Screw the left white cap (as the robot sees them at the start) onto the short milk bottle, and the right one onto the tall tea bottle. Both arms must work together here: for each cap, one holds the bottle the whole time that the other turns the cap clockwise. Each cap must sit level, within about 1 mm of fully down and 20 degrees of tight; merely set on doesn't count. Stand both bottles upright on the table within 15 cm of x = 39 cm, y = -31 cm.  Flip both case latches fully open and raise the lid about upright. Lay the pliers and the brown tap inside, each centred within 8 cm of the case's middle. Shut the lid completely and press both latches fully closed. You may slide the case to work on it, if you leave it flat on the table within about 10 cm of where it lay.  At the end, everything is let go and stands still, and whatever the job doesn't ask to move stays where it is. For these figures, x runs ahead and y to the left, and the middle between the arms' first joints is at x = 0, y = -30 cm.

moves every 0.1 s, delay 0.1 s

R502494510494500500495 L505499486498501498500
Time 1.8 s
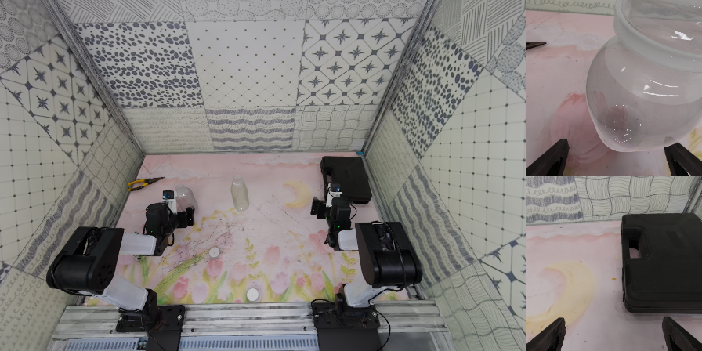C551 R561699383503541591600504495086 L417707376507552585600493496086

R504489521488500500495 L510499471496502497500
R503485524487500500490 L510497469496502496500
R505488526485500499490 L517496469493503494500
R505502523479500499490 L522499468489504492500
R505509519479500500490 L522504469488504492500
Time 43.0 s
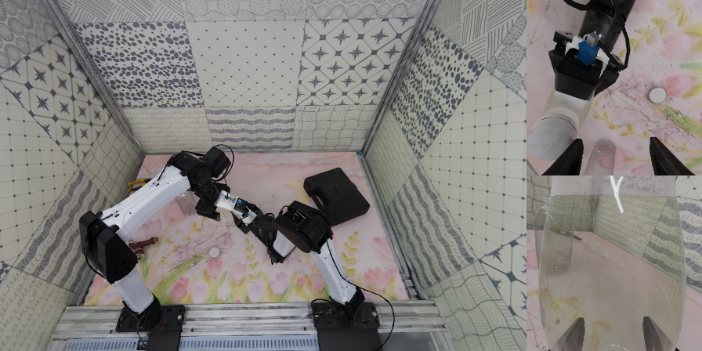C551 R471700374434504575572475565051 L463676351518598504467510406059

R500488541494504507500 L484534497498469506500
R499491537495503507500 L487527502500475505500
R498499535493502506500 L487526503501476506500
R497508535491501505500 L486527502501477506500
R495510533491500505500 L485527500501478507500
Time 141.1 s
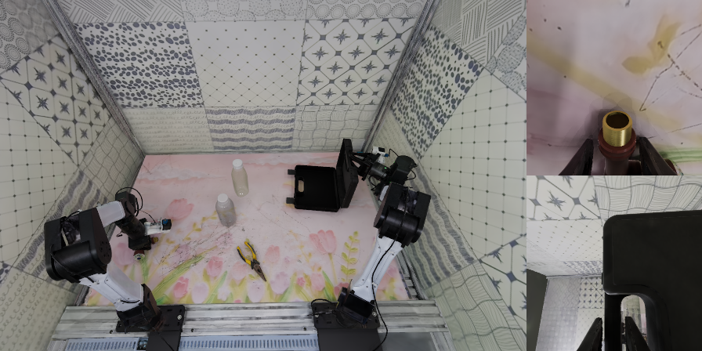C551 R580667410425501566497600496022 L386721344502600499535499406040

R511499500503504498500
R517499498504507498500
R521499496504509497500
R525497491505513497500
R529494487505516496500
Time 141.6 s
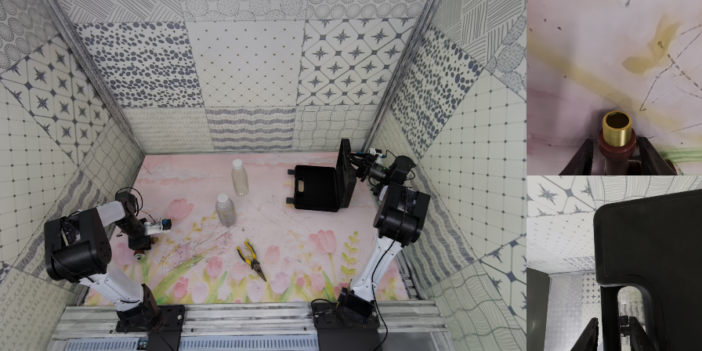C551 R579668408423501564495600492026 L386721344502600499535499406040

R530485483506520496500
R531478482506522495500
R527463482508522493500
R523447484510521491500
R514441483511518488500
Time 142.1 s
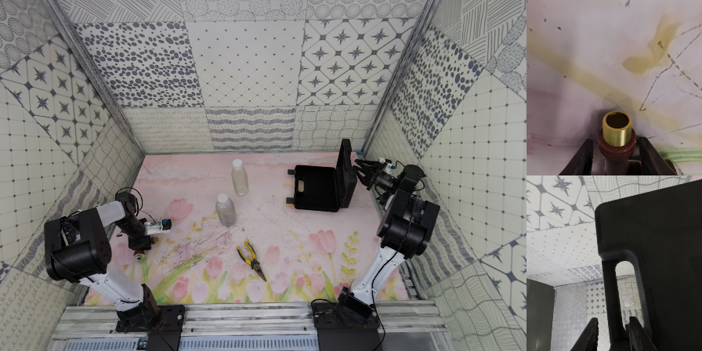C551 R584665399432503573491599487026 L386721344502600499535499406040

R507443481511515487500
R498456479509511486500
R492468479508508485500
R494481485506507486500
R490491484506504484500
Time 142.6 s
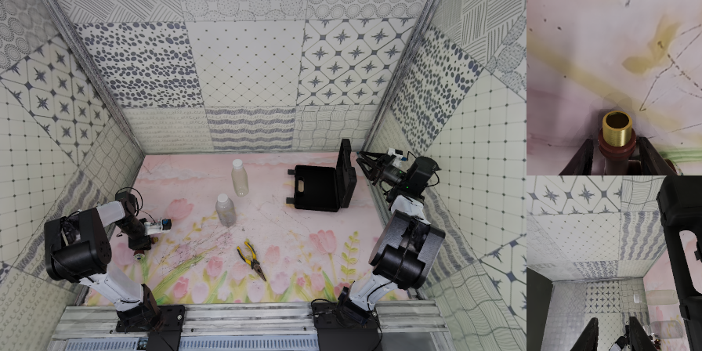C551 R579646389435504576500600495026 L386721344502600499535499406040

R484498482506502481500
R481499481506500480500
R477502479507499478500
R476506478507498477500
R479507480507498476500
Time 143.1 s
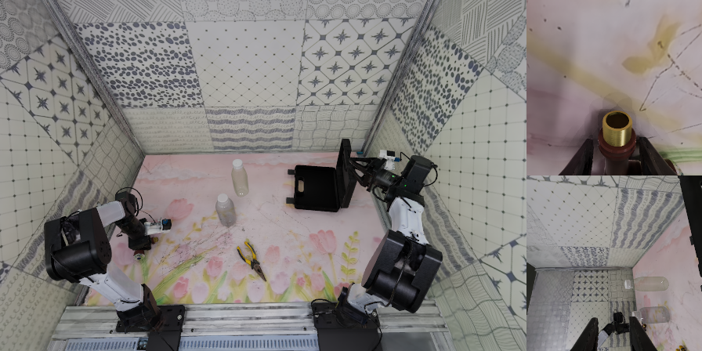C551 R568645381430512570513599495026 L386721344502600499535499406040

R480510480507498475500
R480512481507498473500
R482513483507498474500
R483515483507497473500
R484518483508497472500
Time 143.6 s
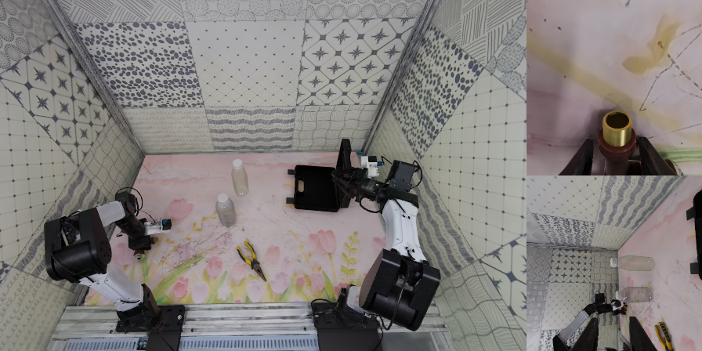C551 R554650370424524561529596498026 L386721344502600499535499406040

R486518484507497473500
R485521483508496473500
R485527483507496473500
R488529485506497474500
R489529487506497473500
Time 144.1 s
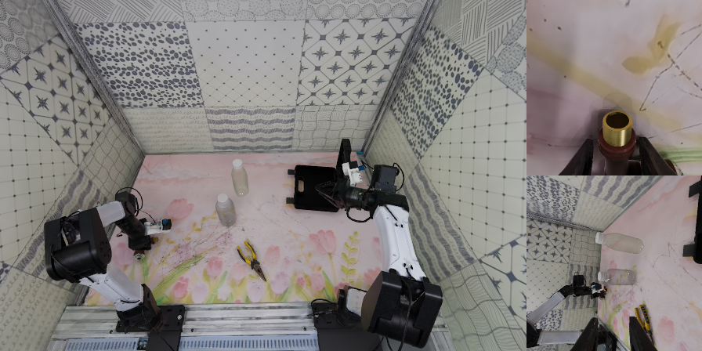C551 R541656361423539551548588505026 L386721344502600499535499406040

R490528488507497473500
R491527490508497474500
R492528490508497474500
R492529491509497474500
R493526493509498476500
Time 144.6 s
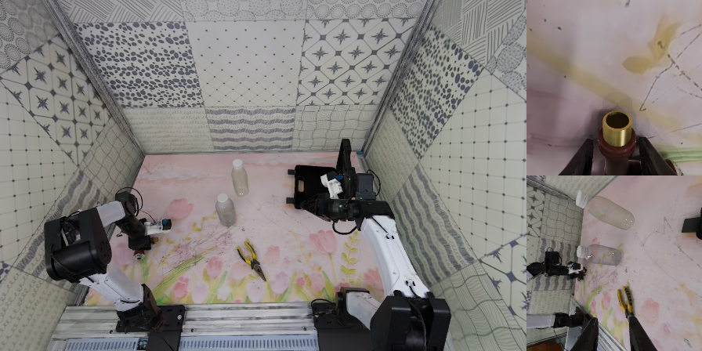C551 R529666351426554540563576513026 L386721344502600499535499406040

R493527494510498476500
R493526497511498475500
R494523500512498477500
R494522502512499477500
R493522503513499478500
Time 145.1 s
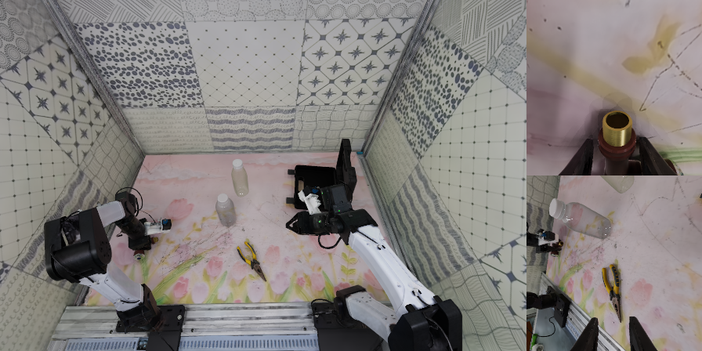C551 R519677340434570529575561524026 L386721344502600499535499406040

R493520505513500480500
R492521506514500480500
R490521507514500480500
R489520508513500481500
R488521508513500481500
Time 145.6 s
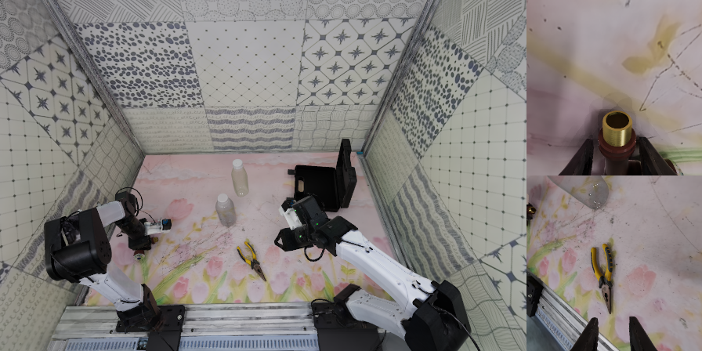C551 R510687330447582522582544537026 L386721344502600499535499406040

R487521508514500482500
R487518509514500484500
R485517510515500484500
R484515511515500485500
R481512511515499486500
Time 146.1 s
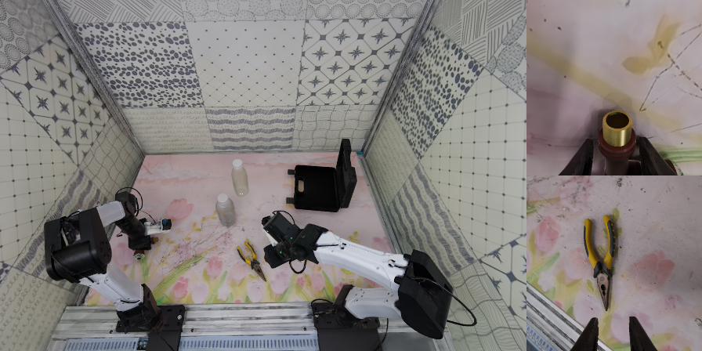C551 R502699322463592517584525548026 L386721344502600499535499406040

R485501519516501492500
R485496522516502495500
R487495522515502496500
R485497519514501495500
R487497519513501496500
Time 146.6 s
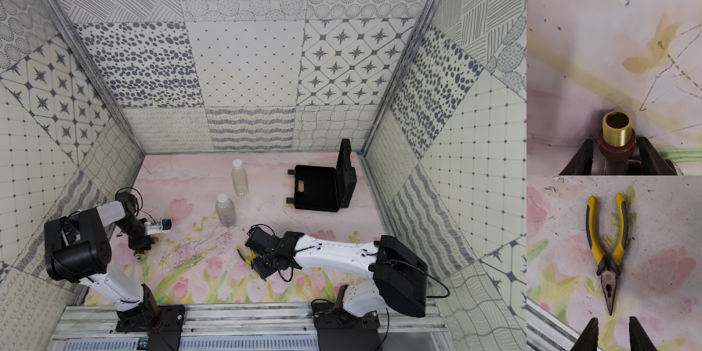C551 R497705318475595518583512554026 L386721344502600499535499406040

R489496520513501497500
R491495520513501497500
R491495520513501497500
R491495519512501497500
R492495519512501497500
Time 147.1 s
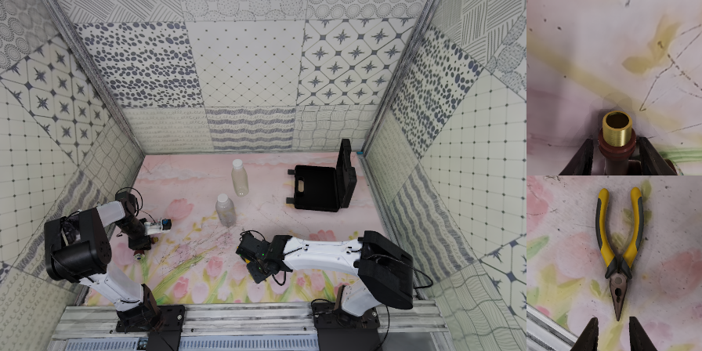C551 R493707316479596519582506557026 L386721344502600499535499406040

R493494520512501498500
R495493521512502499500
R497492522511502500500
R497492522511502500500
R497492522511502500500
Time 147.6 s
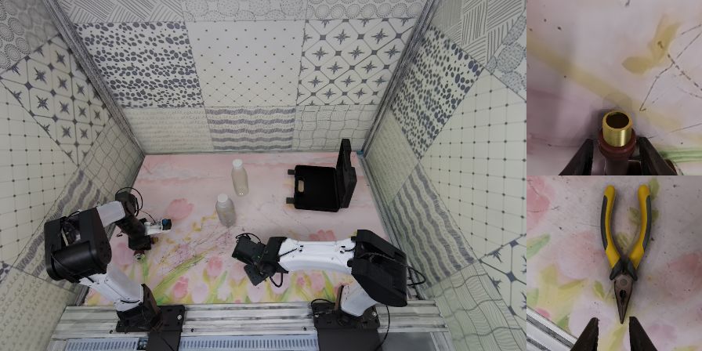C551 R492708315481596519581504558026 L386721344502600499535499406040

R497491522511502500500
R498492520510502500500
R498494517508501500500
R500497512506501500500
R500498508504500500500
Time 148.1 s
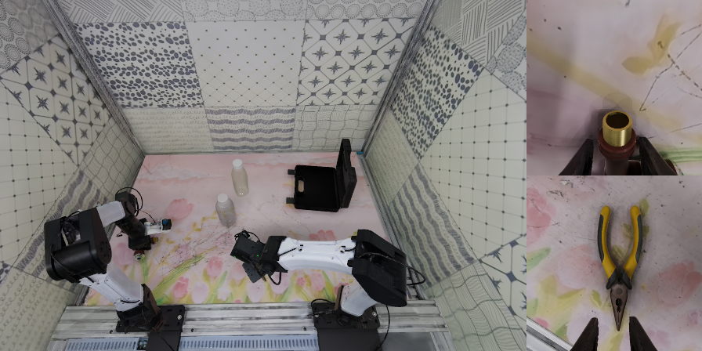C551 R491706319481595526582501557026 L386721344502600499535499406040

R501499504
hold
hold
hold
R501501498
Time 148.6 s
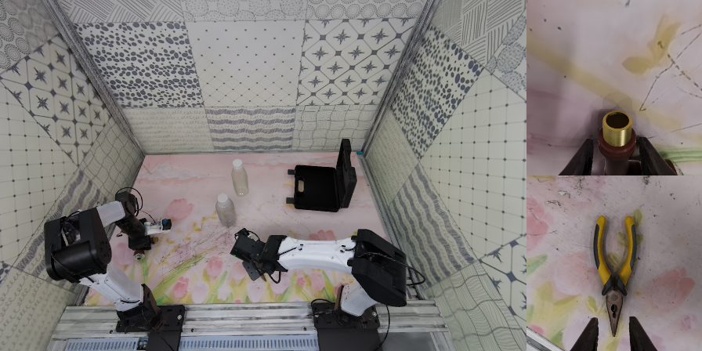C551 R491706320481594529582499557026 L386721344502600499535499406040

R501501498
R501501498
R501501498
R501501498
R501501498
R501501498
R501501499499500500526
R501501499499500500526
R500500499500500500515
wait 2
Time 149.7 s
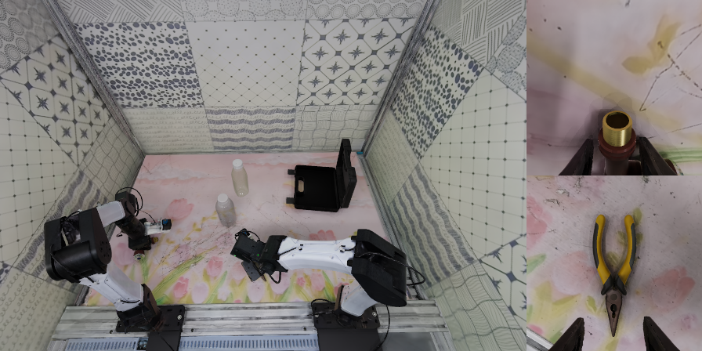C551 R491706320481594529582499557051 L386721344502600499535499406040

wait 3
R497508504
R494517509500501500500
R492524511
R492527511499501499500
R493520508
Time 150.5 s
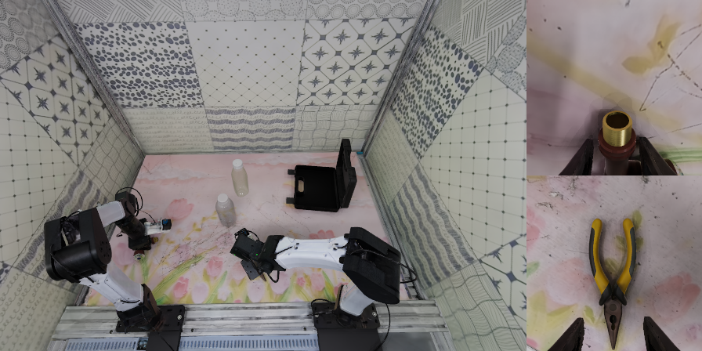C551 R490710322482594529583499556052 L386721344502600499535499406040

R493515506
R494514504
R496516503
R498514502
R498513502
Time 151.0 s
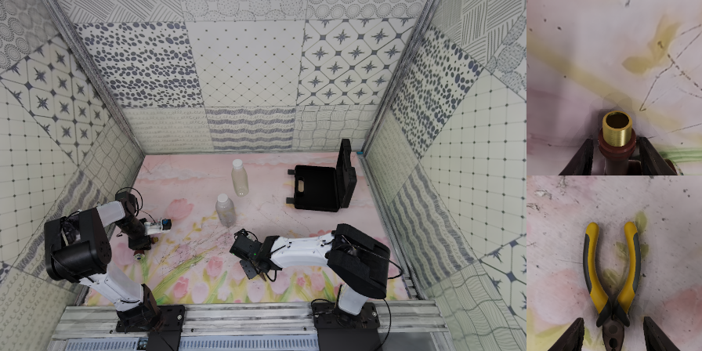C551 R489715324481594529583499555052 L386721344502600499535499406040

R497512502
R498514501
R499515501
R499512501
R499509501
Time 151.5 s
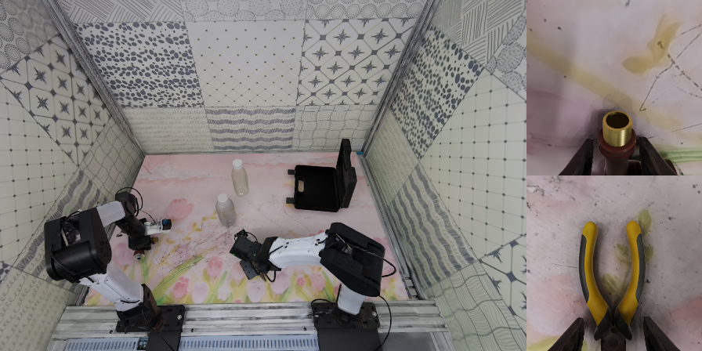C551 R488718325481594529583500555052 L386721344502600499535499406040

R499507500
R500507500
R501507499
R501507499
R501506499
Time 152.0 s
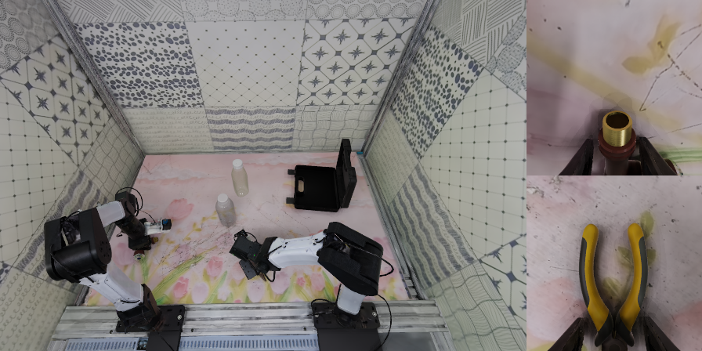C551 R488719325481594529583500555052 L386721344502600499535499406040

R501503499
R501503499
R501503499
R501503499
R501503499
R502503499
R502503499
R502503499
R502503499
R502503499
R502503499499501499495 L500500500500500500495
R502503499499501499495 L500500500500500500495
R502503499499500499490 L500500500500500500490
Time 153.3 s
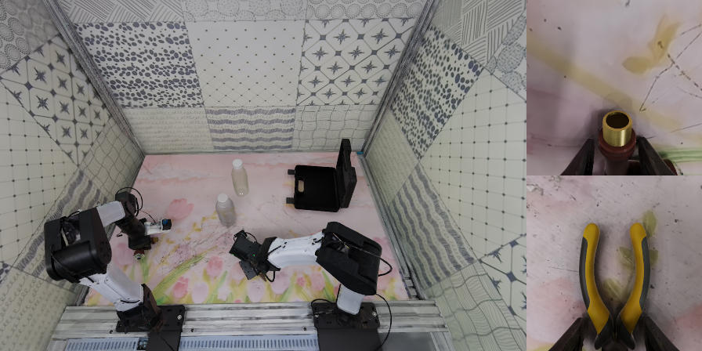C551 R487719325481594529583500556049 L386721344502600499535499406037

R502503499499500499490 L500500500500500500490
R503503498499500498490 L500500500500500500490
R504503498499501498490 L500500500500500500490
R504503498499500498490 L500500500500500500490
R504503498499500498495 L500500500500500500490
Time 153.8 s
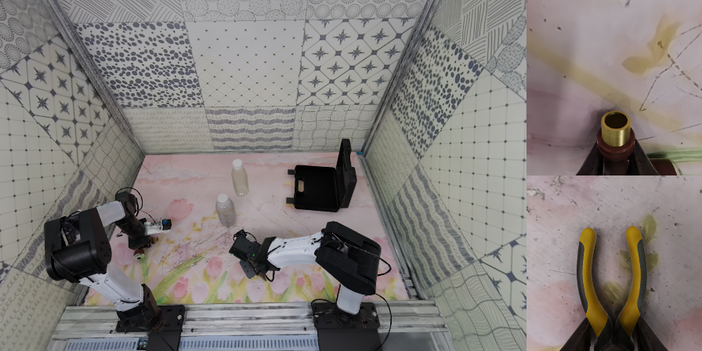C551 R487719326480593530583500556038 L386721344502600499535499406021

R504503498499500498495 L500500500500500500490
R504503498499500498495 L500500500500500500495
R504503498499500498505 L500500500500500500495
R509492499499502498500 L504490498500498500495
R514482500499503499500 L508479497500496500505
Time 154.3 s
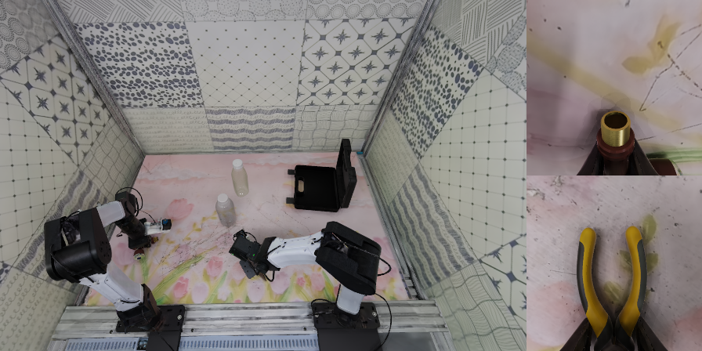C551 R487719326480593530583500556038 L386721344502600499535498406020

R522477511500506500500 L518476493500491499500
R529472521500509501500 L526475492501486500500
R521473521502507503500 L522482493501486500500
R516473526504507505500 L525490489500483499500
R514474529506507506500 L527496484499481499500
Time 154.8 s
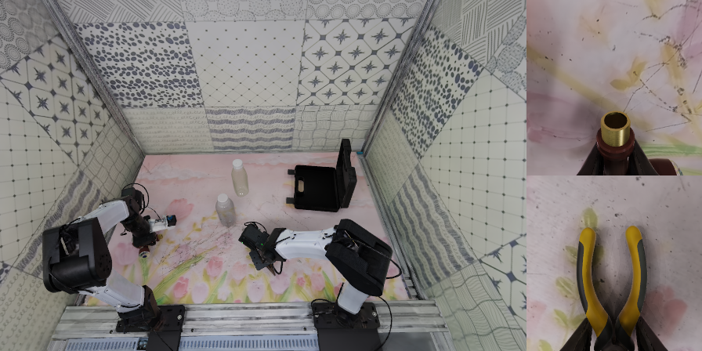C551 R497717331488595527588498547038 L393714343502600501542500409020

R515474532506507506500 L530496483499480499500
R518473538507508506500 L533494485500479499500
R517473539507508506500 L532494486500477500500
R516472541507508507500 L533496485500476500500
R514470543508508507500 L534496484500476500500
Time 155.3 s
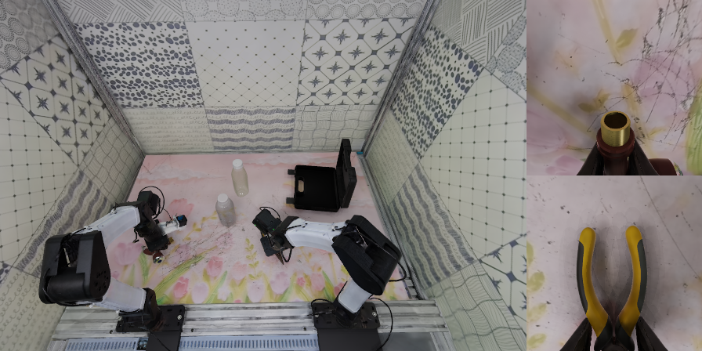C551 R508716342492596528594498535038 L407713338503600500559499419020

R512468546509508507500 L534496484500475500500
R510467548510507506500 L533495484500474500500
R512469548509507505500 L533495485500474500500
R514473547508508504500 L533495485500473500500
R516475546507508503500 L532495486500473500500
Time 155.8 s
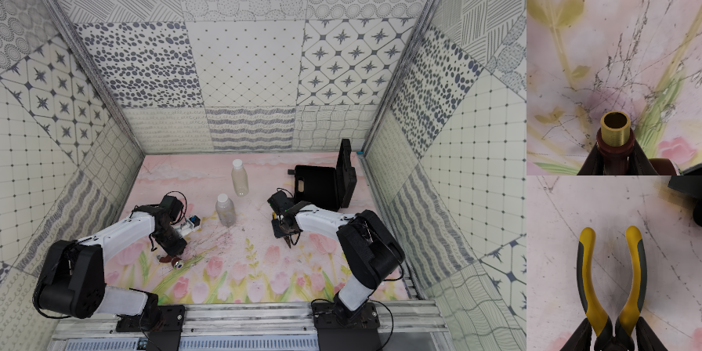C551 R518712357493595532598500521038 L423712332503600500575498434020

R517476546507508503500 L532495487500473500500
R517475547507508503500 L533495488500473501500
R517474547507508503500 L534494490501474500500
R517474547507507502500 L535494494501474500500
R518475547507507502500 L536494498502473500500
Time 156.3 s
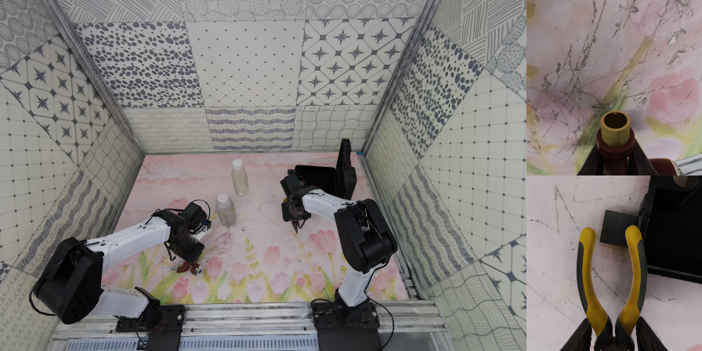C551 R528711372498595532600500507038 L437711326503600499588497453020

R519475546506507501500 L536495499501473501500
R521476546506508501500 L537496499501473501500
R521476545506508501500 L537496500501474500500
R522476544506508500500 L536496501502474500500
R522477544505507500500 L537497502502474500500
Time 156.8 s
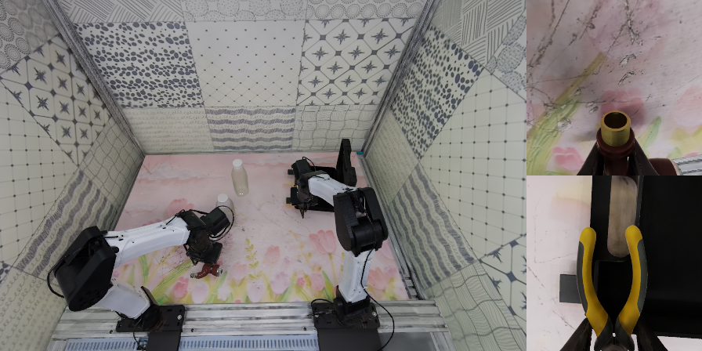C551 R538710387502595532600500494038 L453711323502600499597497476020

R523477544505507500500 L539498504502474500500
R523478542505507500500 L537498505502475500500
R522481539504506500500 L539500507502475500500
R521484537504506499500 L542501509502474500500
R515485530504504499500 L535501509502477500500
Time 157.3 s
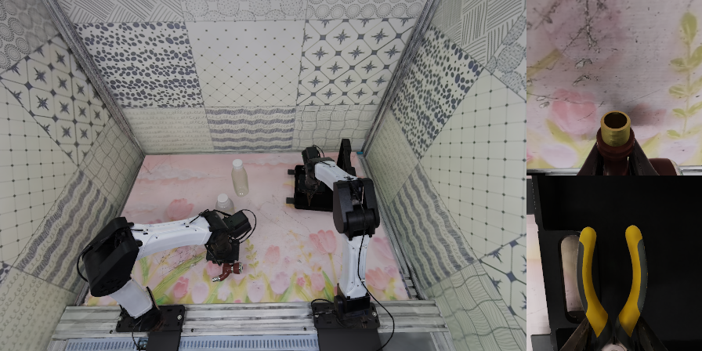C551 R548711401506595530599499483038 L468711323502600500600498501020

R512488525505504499500 L532504509502478500500
R510490522505503499500 L527506508501480501500
R508489522506502500500 L525506509501482501500
R506490520507502500500 L521508508502485501500
R504489517507501500500 L516508507502488500500
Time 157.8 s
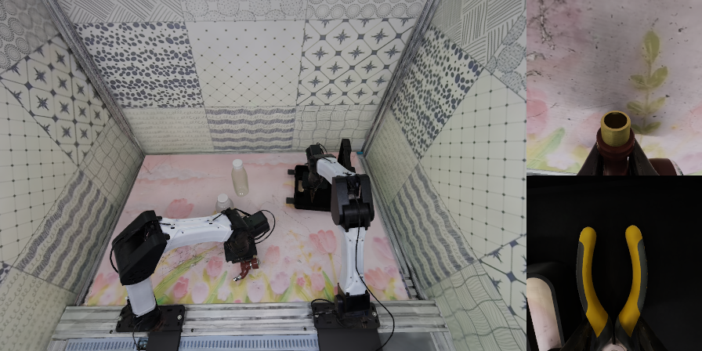C551 R553716407508596526598498479038 L481714326501600500597499523020

R500488517508501500500 L515508507502490500500
R499489517508500500500 L514507508502491500500
R499488516508500500500 L511503507502494499500
R499489514507500500500 L508504506503496499500
R500491512507500500500 L506505505502497499500
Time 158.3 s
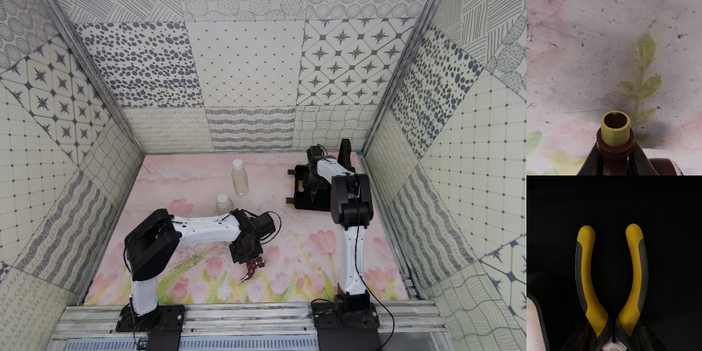C551 R554718408508596527598498478038 L484717327501600500595499532020

R500494511506500500500 L505508505502498500500
R500497511506500499500 L504511504
R500498509505500499500 L503510503
R500498508505500499500 L502507503
R500498507504500499500 L501505503
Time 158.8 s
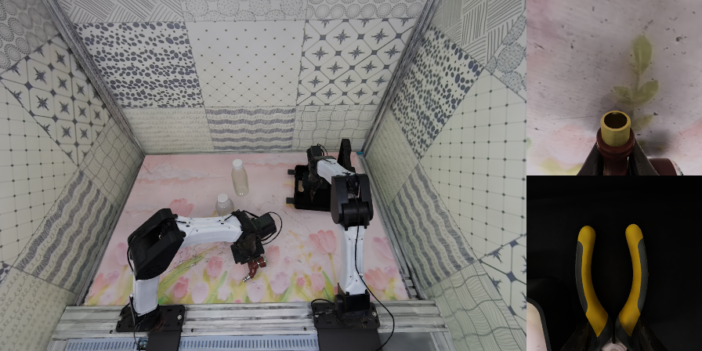C551 R554718410508595530598499478038 L485719327501600500594498533020

R500498506504500499500 L500504502
R500497505503500499500 L500504501
R500497505503500499500 L499504501
R500498504 L499504501
R500498504 L499504501
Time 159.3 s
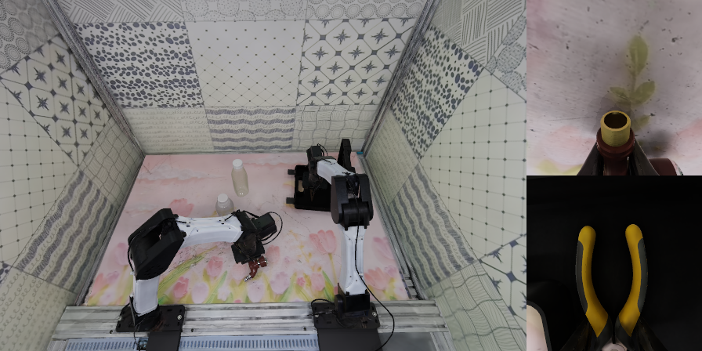C551 R553719410508595531598499478038 L486719328502600501594498534020

R500498503 L499503501
R501498503 L499502501
R501498502 L499501501
R501498501
R501498501
